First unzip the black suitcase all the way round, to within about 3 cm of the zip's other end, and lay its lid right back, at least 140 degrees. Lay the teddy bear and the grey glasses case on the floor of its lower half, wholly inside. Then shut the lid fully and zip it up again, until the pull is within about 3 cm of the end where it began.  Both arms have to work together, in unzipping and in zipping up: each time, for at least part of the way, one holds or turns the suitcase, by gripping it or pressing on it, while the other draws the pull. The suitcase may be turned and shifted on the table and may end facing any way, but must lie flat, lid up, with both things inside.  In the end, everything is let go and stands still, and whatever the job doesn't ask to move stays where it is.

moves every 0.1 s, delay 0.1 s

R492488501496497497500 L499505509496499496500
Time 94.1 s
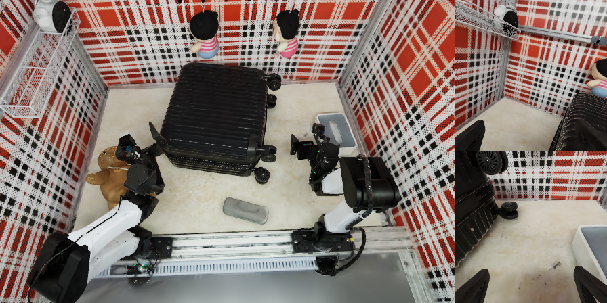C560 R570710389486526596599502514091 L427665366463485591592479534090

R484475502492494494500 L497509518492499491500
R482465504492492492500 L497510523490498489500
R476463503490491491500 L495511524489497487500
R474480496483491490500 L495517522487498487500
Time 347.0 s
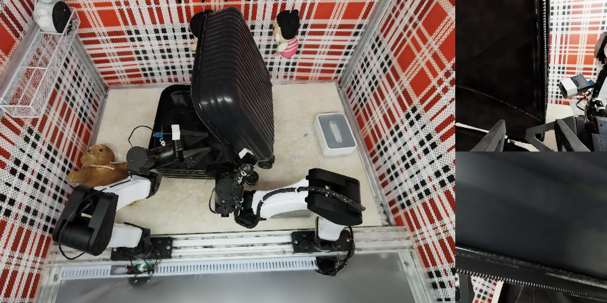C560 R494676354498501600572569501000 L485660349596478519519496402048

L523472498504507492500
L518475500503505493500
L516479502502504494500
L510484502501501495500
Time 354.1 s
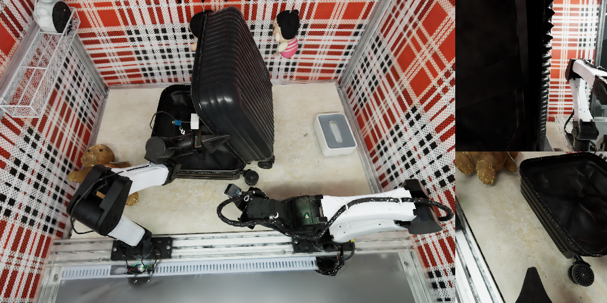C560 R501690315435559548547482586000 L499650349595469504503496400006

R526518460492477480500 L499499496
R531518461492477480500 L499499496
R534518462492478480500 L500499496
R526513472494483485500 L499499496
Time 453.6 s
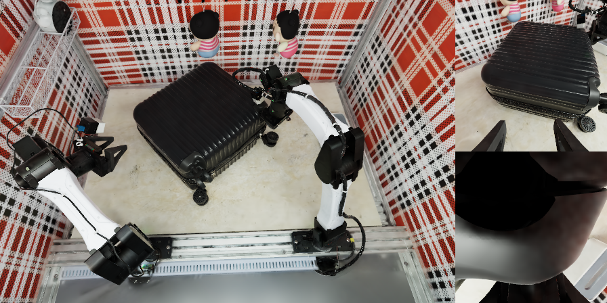C560 R541694390505597523573481565044 L422656346549543575584499446047

R491504468497526515490
R487504471498526516490
R484501472499526517490
R480499474500525519490
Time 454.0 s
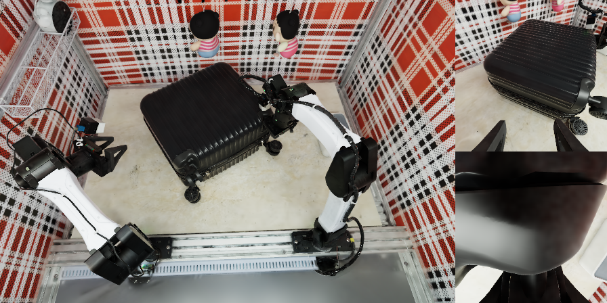C560 R542694379503598522584486552044 L422656346549543575584499446047

R478500476501525520490
R475497479502525518490
R467497476504528519490
R466496472505532519490
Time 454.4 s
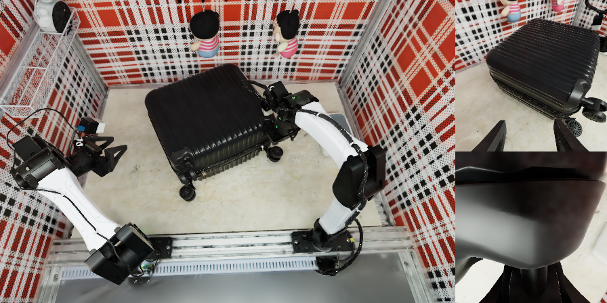C560 R541694372501597523590490542044 L422656346549543575584499446047

R464494482504530519490
R463494493506528518490
R462491497507529518490
R461492499508530518490
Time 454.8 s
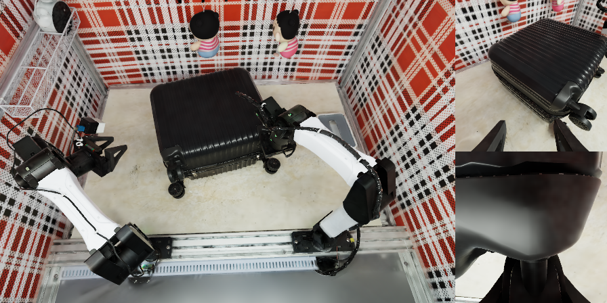C560 R535694360500597524596493526044 L422656346549543575584499446047

R460493501508531518490
R460494503509532518490
R458495505509532518490
R451493503510535520490
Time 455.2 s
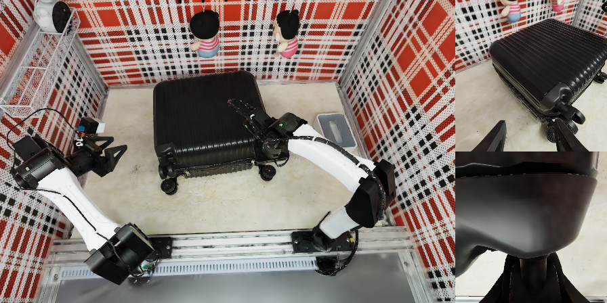C560 R531694354502597525599494516044 L422656346549543575584499446047

R447494499510540520490
R446491503510539521490
R443493501509544521490
R447495508509541520490
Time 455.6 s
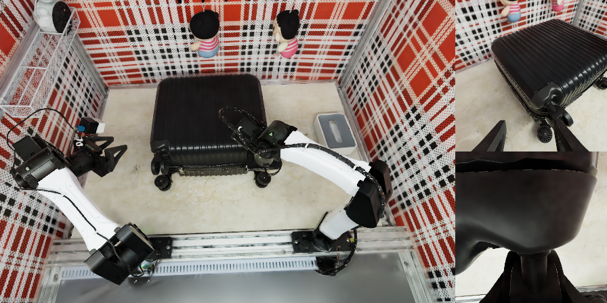C560 R524694346505596526600495502044 L422656346549543575584499446047

R452496513509539518490
R462497520509534517490
R463498522510533516490
R463497525510533516490
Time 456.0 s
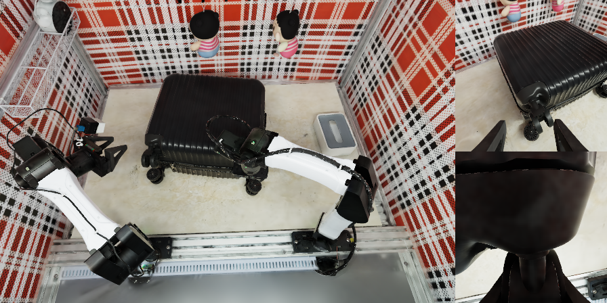C560 R516694341506597525599497487044 L422656346549543575584499446047

R461499523510535516490
R465500526510532516490
R465498527511532517490
R465497525510533516490
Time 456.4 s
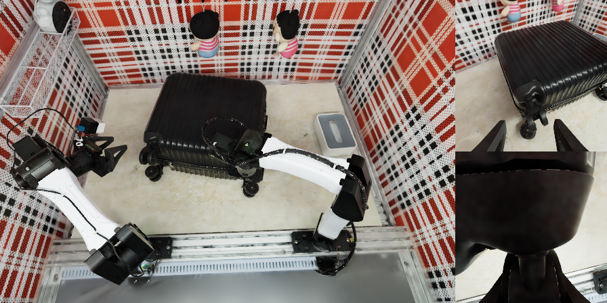C560 R513694339508597524598497481044 L422656346549543575584499446047

R466496525511532515490
R465497528511533516490
R465497525510533515490
R468495525511531516490
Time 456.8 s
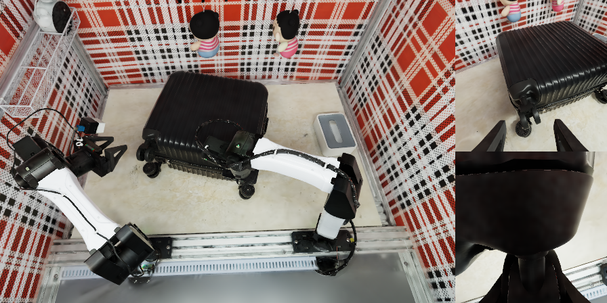C560 R509694337510597524597496475044 L422656346549543575584499446047

R474497527511529515490
R478496528511527514490
R481496529511525513490
R482497530511525512490
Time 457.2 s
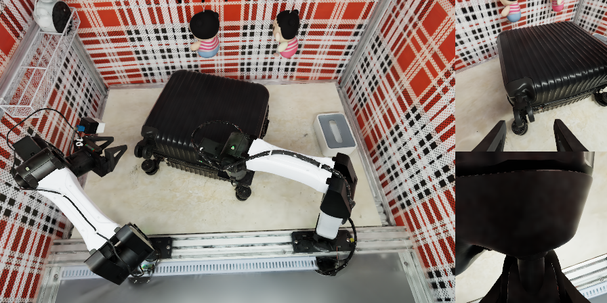C560 R506694336509597523595498470044 L422656346549543575584499446047

R482499531511525512490
R482500531511525512490
R500500500500500500490
R500500500
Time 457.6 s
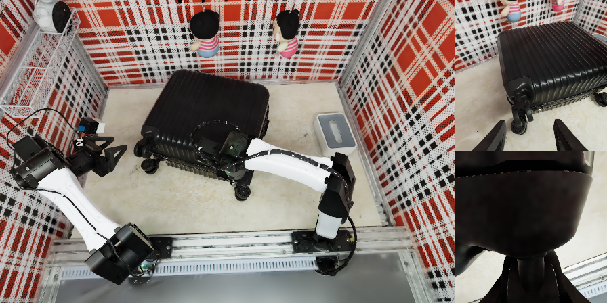C560 R505694336509597523595498469044 L422656346549543575584499446047

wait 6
L504501506493502500500
L508503512486504500500
R500500501500501500529 L512503518480505501495
R500500501500501500529 L511505520476503502495
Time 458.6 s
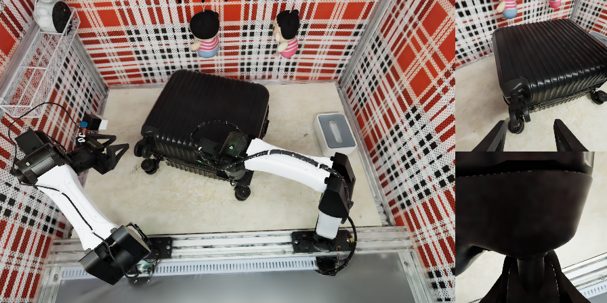C560 R505694336509597523595498469045 L424655348552548570582495443046

R499485499501500502525 L512508521475500504494
R496471494501494502500 L514509521475499507494
R495471493501493502500 L509507514482497506494
R498465493503492504500 L510508516482496508494
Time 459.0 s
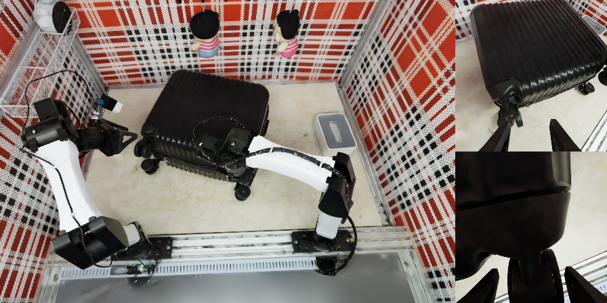C560 R505690338507597525592504460071 L429657356556563554578483439038

R502463491504491505500 L514509519481495510494
R503467491503490504500 L514506517485497508494
R498470494508487504500 L517508518486495510494
R494478496512484501500 L518509519486492512494
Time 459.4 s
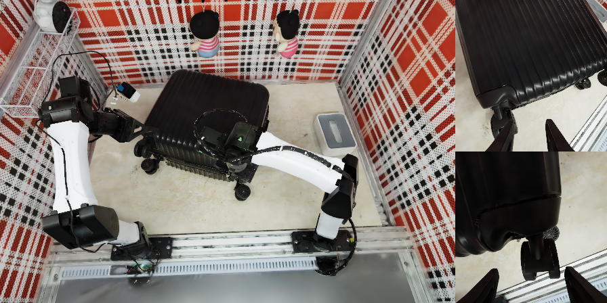C560 R504682338501596529591511460071 L435658362552575542578479442029

R491485497513482499500 L522506521488494512494
R487489500515481498495 L525506522490493513494
R485490502516481498495 L525507520491491513494
R483490503517481498500 L527506520493491514494
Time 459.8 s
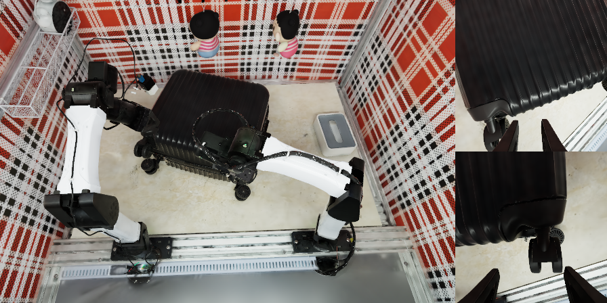C560 R502679338497592540593517468069 L444660368543584533581480445021

R480489503518481499500 L532506518495491514494
R479489504519481499500 L532506517497490514494
R478488504519481499500 L531506516499490513494
R475489503519481498493 L533504514501490512495
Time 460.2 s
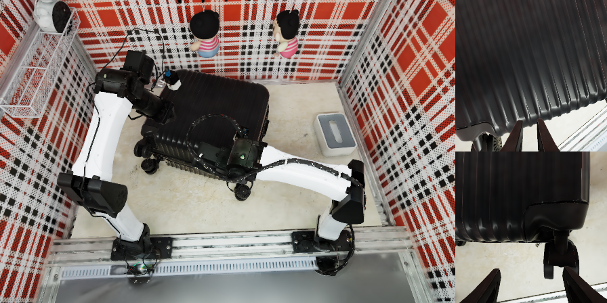C560 R497679339493584553596521479067 L457662373532590529585487448012

R473490502520482498493 L533504513503489511495
R473491502520482498500 L534503511504490511495
R469496501523482498495 L520512509498491511495
R464499501526482498495 L506522508492493512500
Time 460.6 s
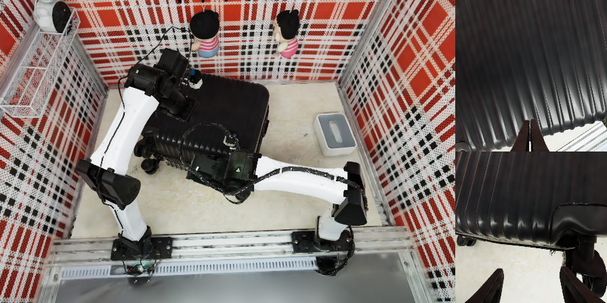C560 R491680340487575565597524493060 L471663376523592530587494451000

R460506499529482499493 L495527505492494510500
R458511498530483499495 L492528501495495508500
R467503499523487499500 L493517499499497505507
R470506498523489499494 L495509502502498503500
